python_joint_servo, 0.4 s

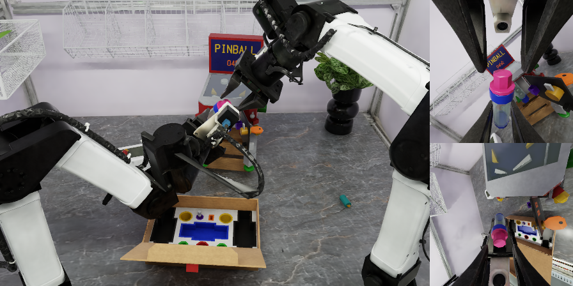R joints 33 93 107 -68 -20 56, 305 -41 309, 28 59 -76, -19 -74 -65, 40. L joints -55 92 37 66 -33 48, 326 4 254, 93 -35 14, -18 -73 -65, 24. Camera -357 22 678, 81 -3 -58, -4 -100 0
right.servo_j([0.574, 1.630, 1.869, -1.182, -0.353, 0.969])
right.gripper.move(0.040)
left.servo_j([-0.957, 1.599, 0.651, 1.145, -0.582, 0.836])
left.gripper.move(0.024)

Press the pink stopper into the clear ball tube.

right.servo_j([0.580, 1.622, 1.810, -1.102, -0.350, 0.977])
right.gripper.move(0.041)
left.servo_j([-0.956, 1.593, 0.650, 1.136, -0.583, 0.832])
left.gripper.move(0.013)
